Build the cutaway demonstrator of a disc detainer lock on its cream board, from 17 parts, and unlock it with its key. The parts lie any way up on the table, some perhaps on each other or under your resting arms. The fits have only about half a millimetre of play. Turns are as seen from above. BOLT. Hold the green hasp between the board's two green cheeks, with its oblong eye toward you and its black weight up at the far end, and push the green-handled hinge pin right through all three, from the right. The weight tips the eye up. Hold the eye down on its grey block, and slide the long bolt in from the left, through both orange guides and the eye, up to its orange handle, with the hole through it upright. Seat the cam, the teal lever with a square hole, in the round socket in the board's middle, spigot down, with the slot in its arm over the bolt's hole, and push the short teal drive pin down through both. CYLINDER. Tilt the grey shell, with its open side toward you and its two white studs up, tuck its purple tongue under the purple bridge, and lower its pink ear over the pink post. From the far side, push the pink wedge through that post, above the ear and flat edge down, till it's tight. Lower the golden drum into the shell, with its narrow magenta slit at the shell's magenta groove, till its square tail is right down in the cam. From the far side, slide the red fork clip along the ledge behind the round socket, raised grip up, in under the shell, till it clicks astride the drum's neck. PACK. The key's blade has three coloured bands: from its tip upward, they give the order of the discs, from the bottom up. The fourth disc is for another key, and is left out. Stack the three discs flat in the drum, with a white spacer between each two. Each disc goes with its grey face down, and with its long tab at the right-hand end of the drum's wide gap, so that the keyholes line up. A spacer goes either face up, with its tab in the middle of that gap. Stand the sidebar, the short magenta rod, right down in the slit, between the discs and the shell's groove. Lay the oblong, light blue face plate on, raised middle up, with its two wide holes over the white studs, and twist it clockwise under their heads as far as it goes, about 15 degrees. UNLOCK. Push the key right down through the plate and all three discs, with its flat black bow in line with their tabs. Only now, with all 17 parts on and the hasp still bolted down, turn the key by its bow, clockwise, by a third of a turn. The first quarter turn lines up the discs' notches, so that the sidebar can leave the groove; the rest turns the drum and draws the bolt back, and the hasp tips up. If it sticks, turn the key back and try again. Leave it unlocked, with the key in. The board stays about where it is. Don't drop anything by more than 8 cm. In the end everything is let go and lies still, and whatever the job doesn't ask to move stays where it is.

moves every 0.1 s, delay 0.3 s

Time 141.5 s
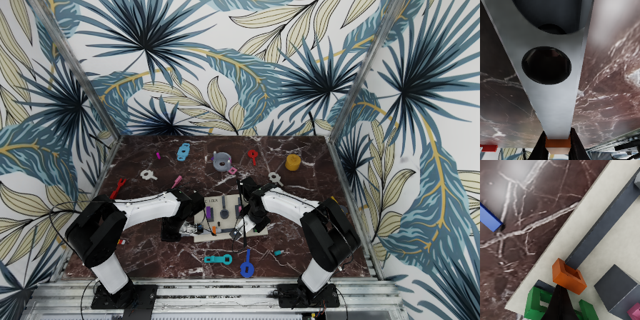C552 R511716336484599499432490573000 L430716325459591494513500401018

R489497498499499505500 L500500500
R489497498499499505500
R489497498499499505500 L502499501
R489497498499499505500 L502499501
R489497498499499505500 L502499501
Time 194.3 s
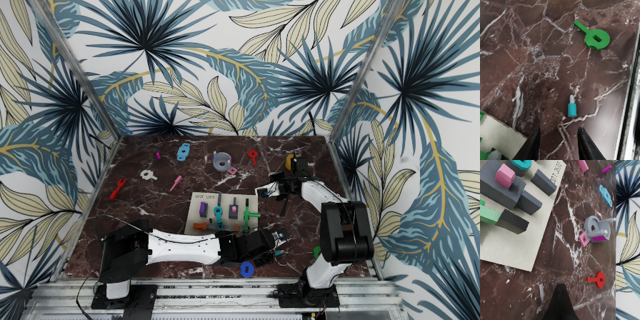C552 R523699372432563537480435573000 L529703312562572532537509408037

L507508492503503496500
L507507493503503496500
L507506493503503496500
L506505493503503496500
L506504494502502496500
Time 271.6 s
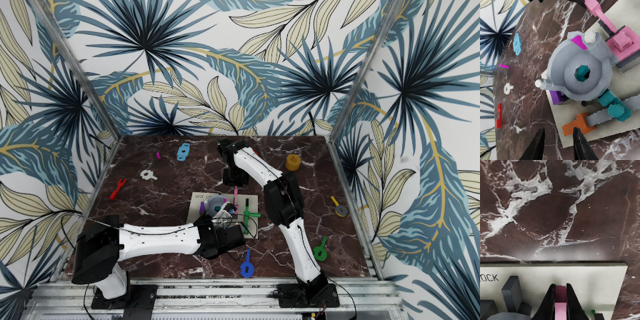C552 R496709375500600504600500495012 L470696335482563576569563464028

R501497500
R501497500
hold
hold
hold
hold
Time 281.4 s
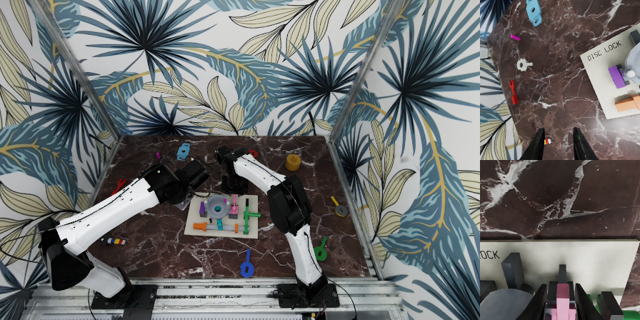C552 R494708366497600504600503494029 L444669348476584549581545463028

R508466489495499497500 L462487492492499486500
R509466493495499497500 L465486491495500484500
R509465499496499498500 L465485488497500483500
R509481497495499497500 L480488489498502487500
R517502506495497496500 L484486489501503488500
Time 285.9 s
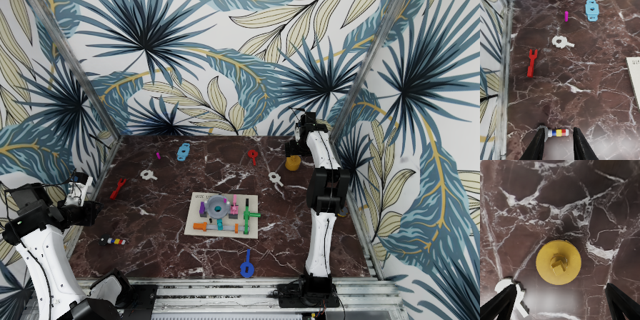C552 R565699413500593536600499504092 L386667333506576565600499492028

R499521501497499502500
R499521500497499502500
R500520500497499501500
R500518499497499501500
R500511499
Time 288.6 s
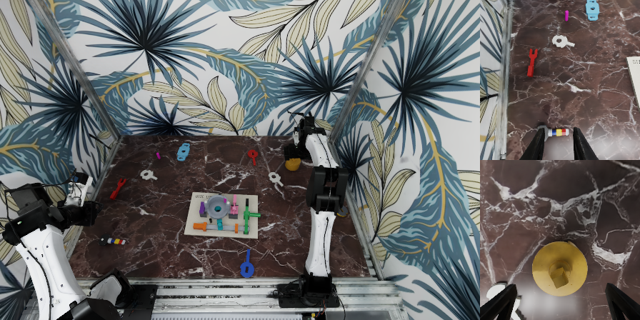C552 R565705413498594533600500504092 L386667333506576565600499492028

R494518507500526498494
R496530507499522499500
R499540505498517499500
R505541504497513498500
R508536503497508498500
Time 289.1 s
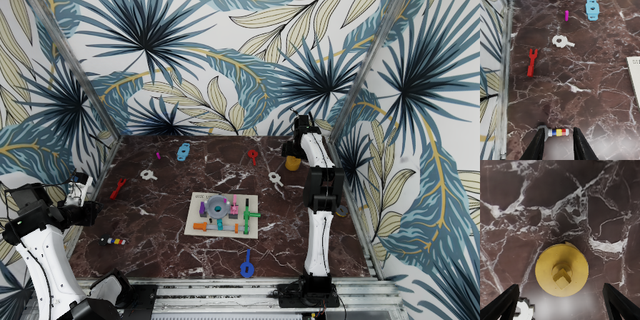C552 R563704415507594534598500479085 L386667333506576565600499492028

R509529504498505498500
R508523503499504498500
R505520504499503498500
R505519506499503498500
R506518508500503498500
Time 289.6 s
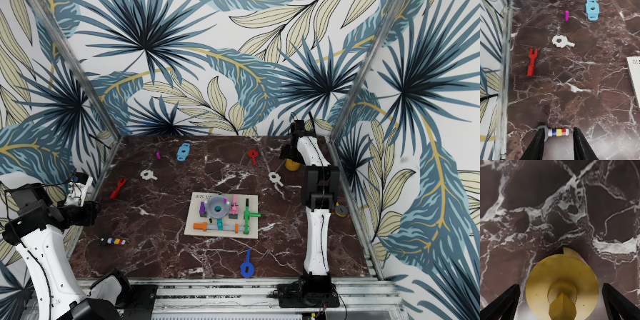C552 R563713416510594532595500470085 L386667333506576565600499492028

R506516508500503498500
R504512505500503499500
R503509501
R503509501
R503509500
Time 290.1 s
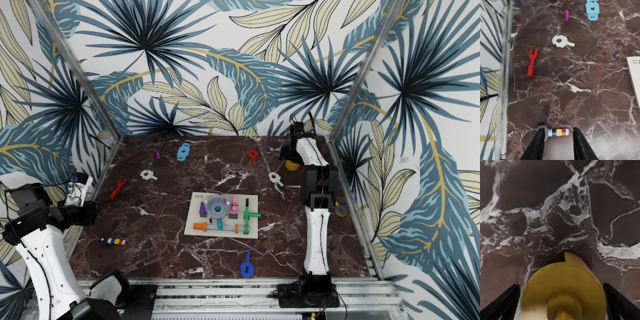C552 R563716417510594532595500470085 L386667333506576565600499492028

R503507500
R503507500
R503507500
R503506500
R503506500
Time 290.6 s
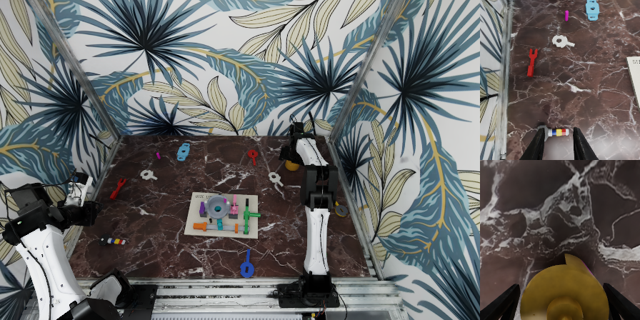C552 R563716417510594532595500469085 L386667333506576565600499492028

R502506499
R502506499
R501505499
R500504499
R500504499
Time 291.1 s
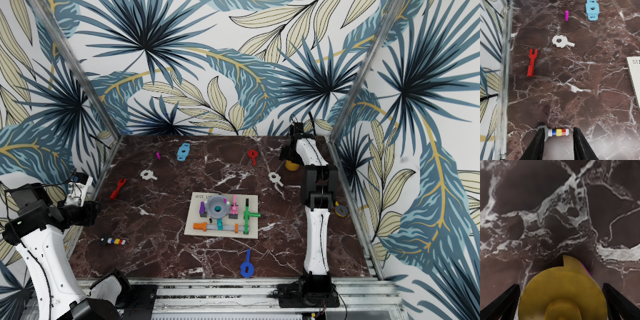C552 R564717417512594533595500467085 L386667333506576565600499492028

R499504500
R499503500
hold
hold
R499497501
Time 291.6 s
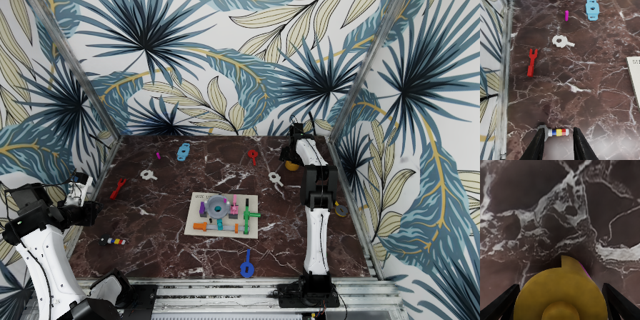C552 R564718417512594532594499467085 L386667333506576565600499492028

R500497501
R500497501
R500497501
R500497501
R499497501
R500497501
R500498500
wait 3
R499498500500499501471 L503486506501499495500
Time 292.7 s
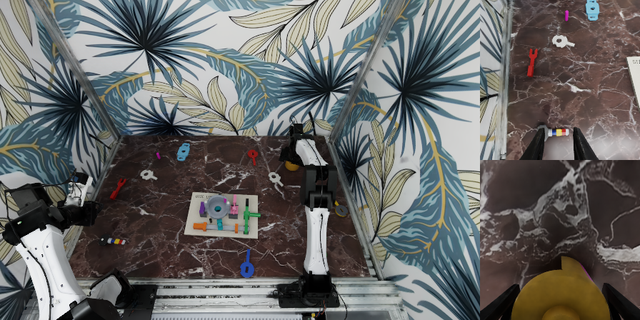C552 R564718417512594532594499467085 L386667333506576565600499492028

R499497501500499501471 L507472512501498491500
R499496502500499501485 L509458518503497487500
R499496503501499501489 L510463516503498488500
R499497503501499501489 L513466515503498486500
R499500502500499501489 L514466515503498486500
R499500502 L515455518505499486500
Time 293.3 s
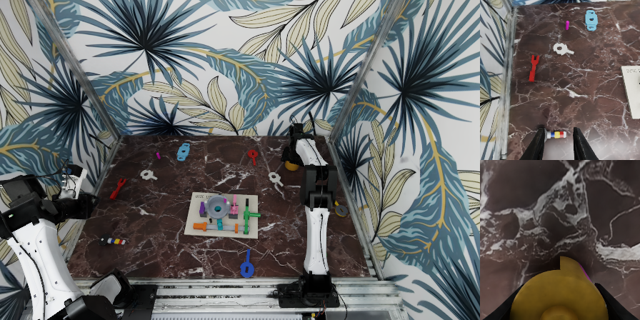C552 R564717417512594532594499467067 L385659336507575566600495495028

R499500502 L512465514504499489500
R499501502 L513468515504500488500
R499502501 L515467516504500487500
R499502501 L515458521505500486500
L513465517505500488500
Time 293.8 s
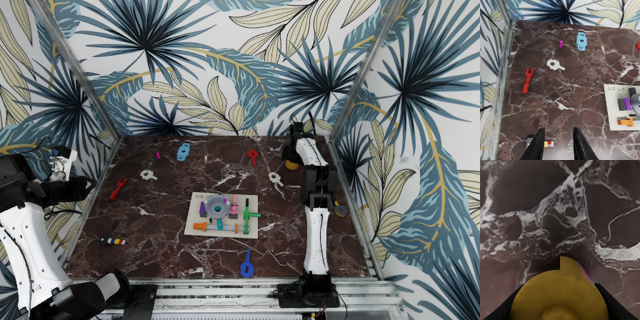C552 R564717417512594532594499467067 L387647342514571569599483498028

R496479501502500500490 L517467525506500483500
R491458501503500501490 L521467534507501478500
R479455508508498503490 L523474540507502476500
R469460513512497505490 L521482541506501477500
R459470513514495507490 L519490537505501478500
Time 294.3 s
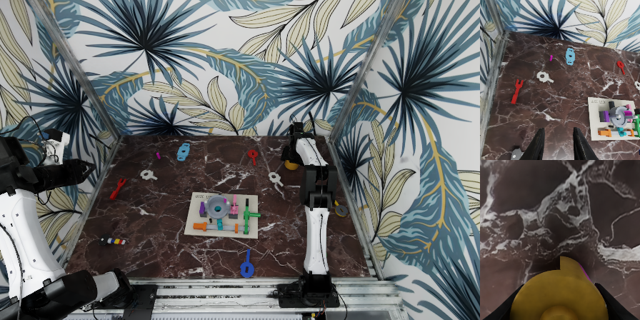C552 R564716418511594532595500468067 L390635349522565573595470498028

R452469516518494508490 L519492536505502479500
R450463519521494509490 L519495536505503479500
R454458522523495509490 L520495535505503481500
R454455521524495510490 L522495532505504481500
R453455517524495511490 L524496530504505481500
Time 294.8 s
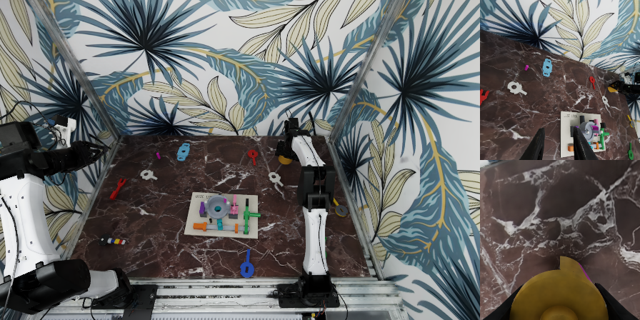C552 R552710421503591542596508475067 L397632363539554575583444497028

R451455513523494512490 L525497528503505481500
R449453511524493512490 L527500526502506481500
R448451509524493513490 L528500524501507481500
R451450506523493513490 L527500522501507482500
R452448503523493513490 L528500520500508482500
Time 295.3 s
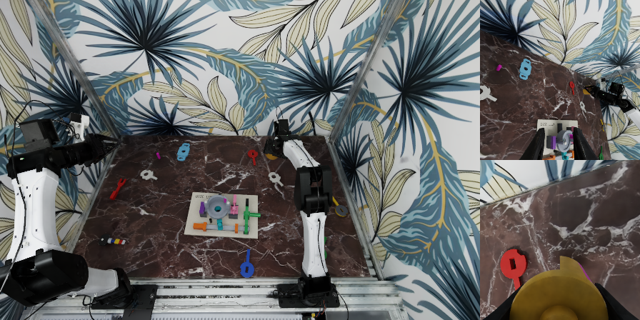C552 R538705424492582556597520484067 L404634372551545573570429496028

R452447500523492514490 L530501517499508482500
R454447497522493513490 L530501515499508482500
R453446494522492514490 L531502513498509483500
R453445491523491514490 L531502511498510483500
R455445488522491514490 L531502510498510484500
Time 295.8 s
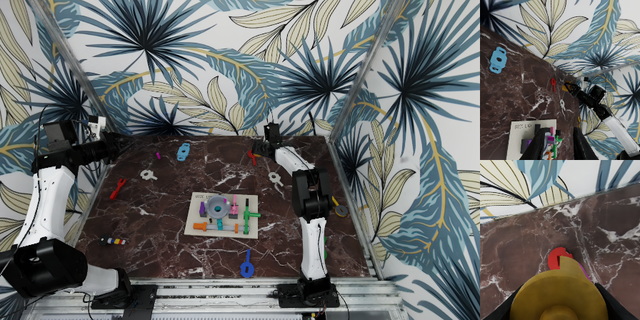C552 R521699423477570567594533498067 L414639378564536568553415496028

R457444485522491515490 L531504506497510484500
R458442482522490516490 L532503504496511484500
R460442480522490516490 L532503503496511485500
R461441477521490516490 L532504501495511486505
R461441474521490516490 L531505498494512486505
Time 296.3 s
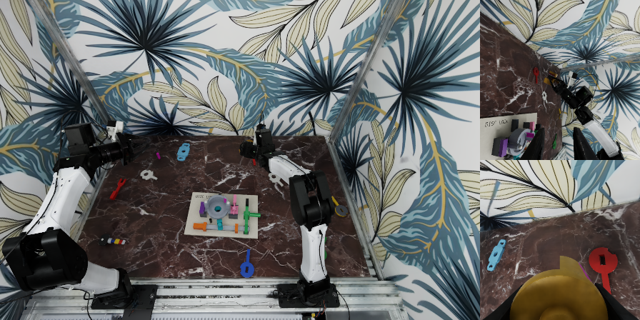C552 R506692418462556574590542514067 L424643380576527559535406499028

R462442471521489516490 L531505496494512487500
R465442467521489516490 L530506494493512487500
R468442465520489516490 L531507492493513488500
R470442462520489516490 L530507491493513488500
R472441460520488517490 L529507489492513489500
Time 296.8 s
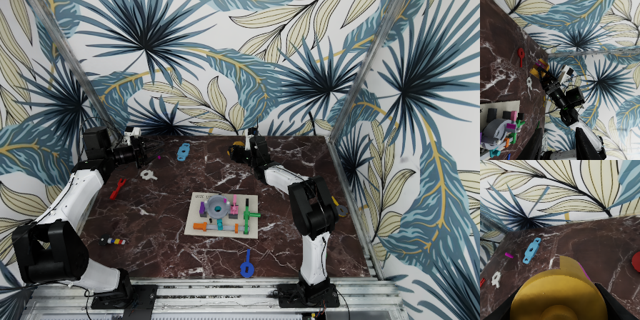C552 R493684409447539575581550531067 L435648379585520548519402507032

R474443457520488517490 L529508487492513490500
R476444455519488517490 L528507485492514490500
R482450466516491514490 L521504489495511492500
R485450464516491514490 L520505488494511493500
R487451460516490514490 L521505486494511493500
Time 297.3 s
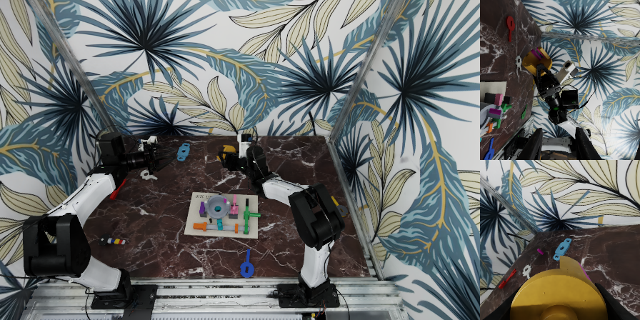C552 R484676396433522571569554548067 L445653375593514534508402518032

R487454451516489515490 L524508482492513493500
R488457459515490513490 L520507485494511495500
R490456458515490514490 L518507484494511495500
R493456457515491514490 L518507483494511495500
R495458453514490514490 L519509481493512495500
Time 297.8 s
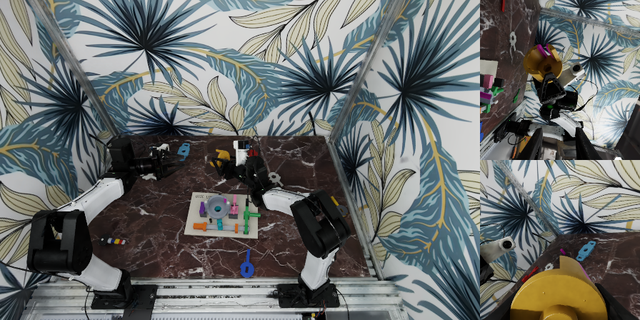C552 R478669383424508565558555561067 L452657370597509522502404528032

R495458456514490513490 L518508483493512496500
R498462468512493511490 L512504488496509497500
R500467471510494510490 L510503488497508498500
R501473471508495509490 L509504487497507498500
R501476470508495508490 L510506487497507498500
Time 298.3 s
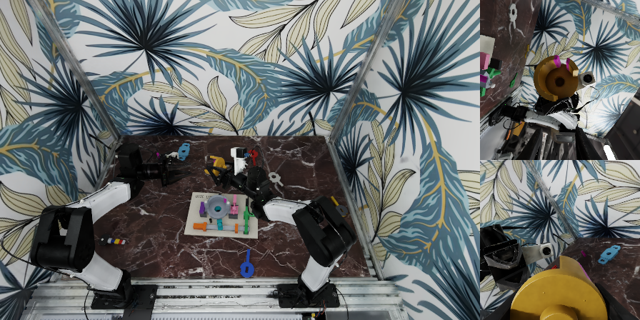C552 R475663372418495557546553571067 L458660364599506511501407538032

R500477472507495508490 L510505487498507498500
R501476475507496508490 L509503489499506498500
R502477477507496507490 L508503491499506499500
R502477477507496507490 L508503491498506499500
R502478477507496507490 L508504491498506499500
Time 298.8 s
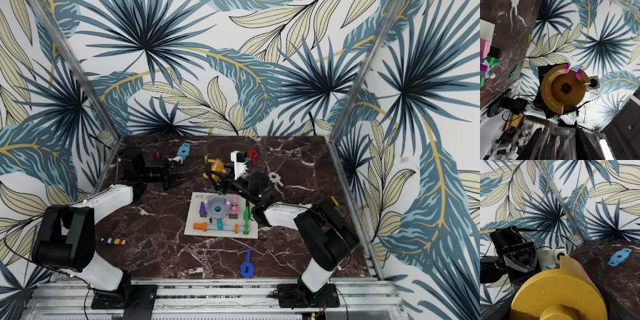C552 R474661366416490553542552575067 L460661361600504506501409542032

R502478478506496507490 L507504491498505499500
R502479481506497506490 L506504493499504499500
R503479484505497506490 L505503495500504499500
R503479485505498506490 L505501497500504499500
R503481485505498506490 L505502497500504500500
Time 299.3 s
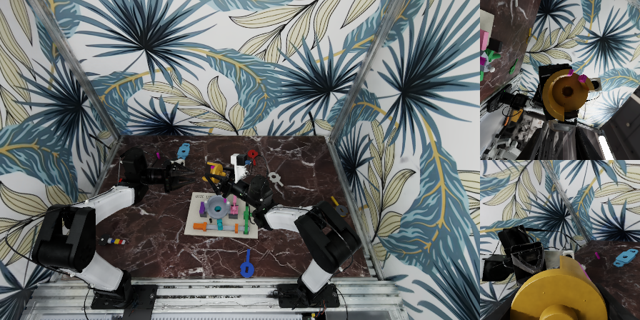C552 R474661362415488551539551577067 L461662359600504503502410544032

R503481486505498506490 L505502497500503500500
R502483489504498505490 L504501498
R501487494503499504490 L502499499
R501495497
L500498501
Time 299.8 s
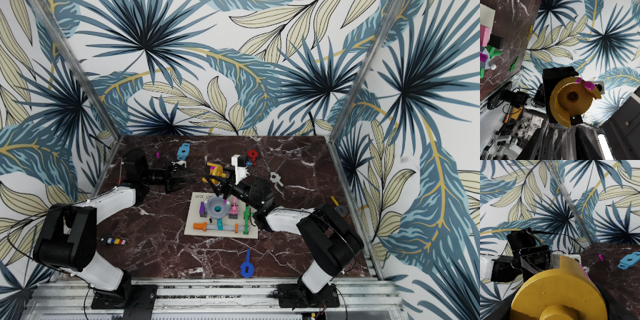C552 R474658360415484549536549579067 L462663357600503501503411545032

R500504500 L500498501
R499503501 L500498501
R499502501
R499502501
R499502501
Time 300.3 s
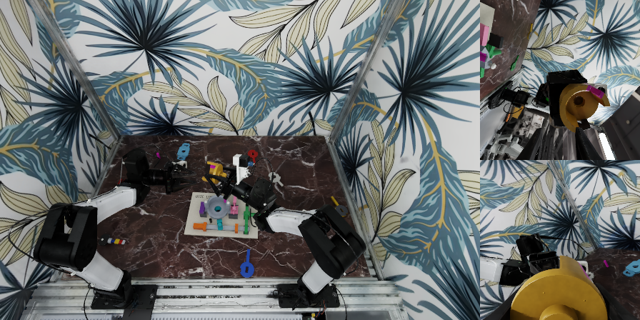C552 R474655358415480548534549580067 L462663357600503500503410544032

R499502501
R500502501
R500502501
R500502501
R500502501
R500502501
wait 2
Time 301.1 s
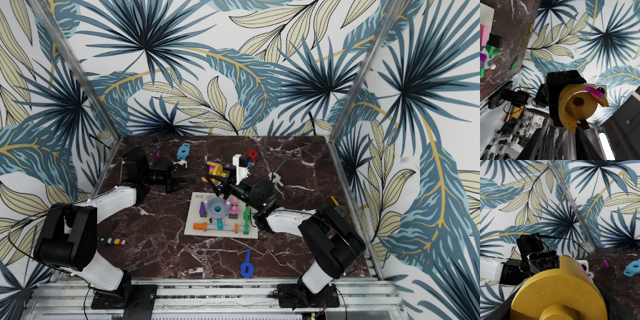C552 R474655358415480548534549580067 L462663357600503500503410544032

hold
L500501502500499500506
L500502503500498500506
L507503503498492497500
L513505503497486495500
L518505496498485495500
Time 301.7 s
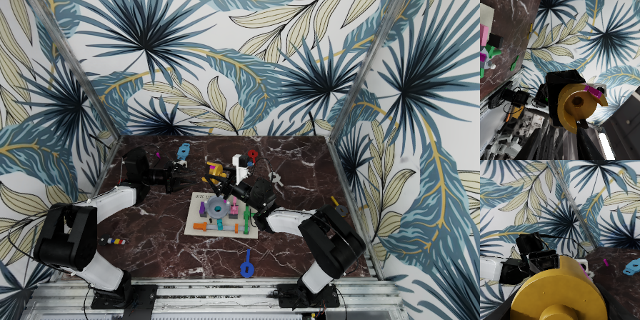C552 R474655358415481548534549580067 L462663357600503500503410544036

L519498495500485495500
L511491499502488496500
L509487505504490496505
L509488509504491497505
L509491508503493497500
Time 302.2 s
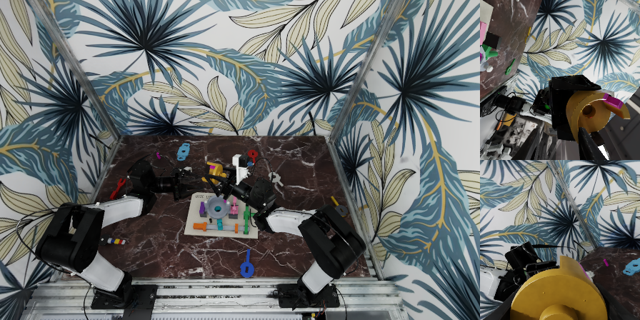C552 R474655358415481548534549580067 L469666354600501508497412547038

L509492507502495498500
L507493507502496498500
L508494506502497498500
L505499504500497499500
L502503502
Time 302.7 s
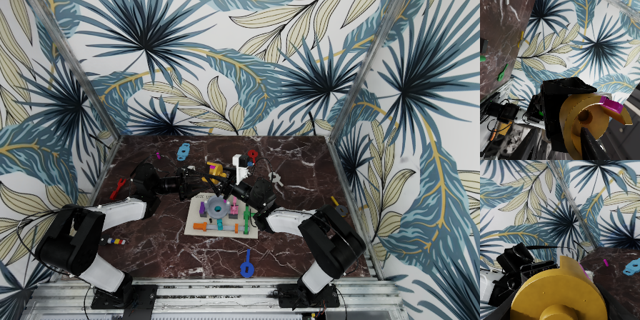C552 R474655358415481548534549580067 L473663355599499513493410544042

L499505500498498500500
L499506499
L499506499
L499506499
L499506499
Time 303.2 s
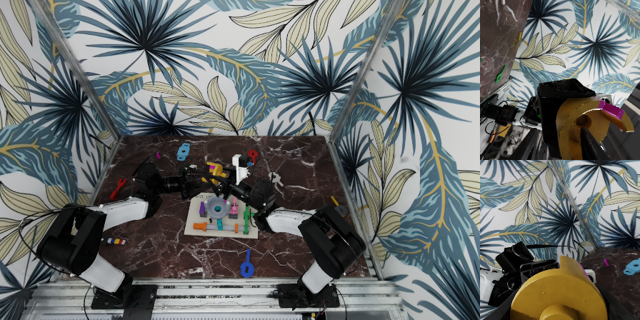C552 R474655358414481548534549580067 L475663355599498513493410544042

L499506499
L499505499
L499502499
hold
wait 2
L500499499500501500460
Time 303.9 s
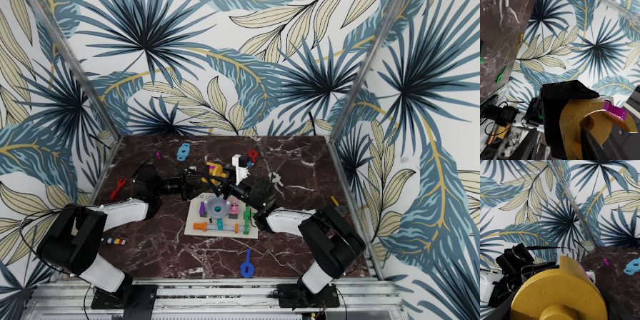C552 R474655358414481548534549580067 L474664355599499515492411545043

L500500499500501500460
R501495501 L502502496500503500480
R502494503501502502490 L502499498502501500489
R503494503501503502490 L501499498502501500490
R503494503501503502490 L501500498502501500490
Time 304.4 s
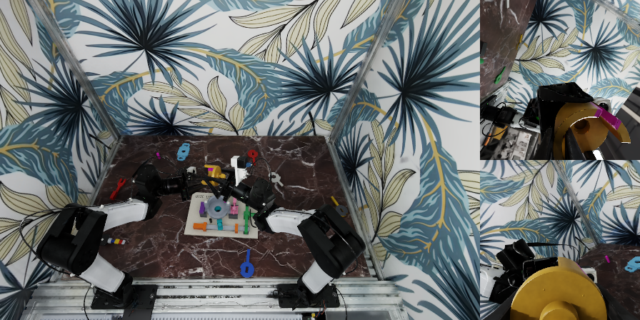C552 R473657357413483546533548581067 L474665356599499516491412546012

R502494503500502502490 L501500498
R503494503500503502490 L501500498
R503494503501503502490 L501500498
R502494503501502502490 L501499498
R503495503500502502490 L501500498
R502495503
R502495502
R503495504500502502518 L501498499
R504496505500502501518 L502496500502501500490
R503498503501501500513 L501496501
R498509495500496495500 L497497507
R495515493499494493500 L495497509499497499490
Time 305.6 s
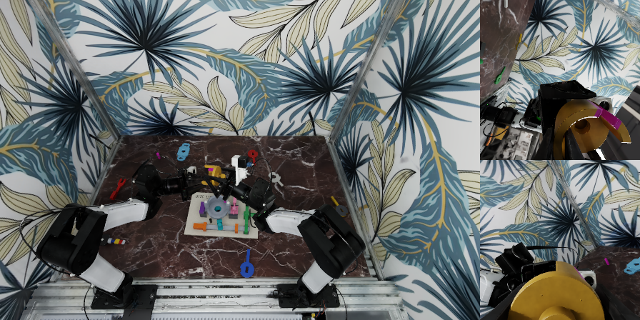C552 R474654359416479549535549580077 L475664355599498514492411544011

R494517492498493493500 L495496509499497499490
R505521483498492492500 L498489513502495502490
R517525475498491492500 L500482518506493505490
R527529467498490492500 L502475522509491508490
R517527469498488492500 L501475518508492507490
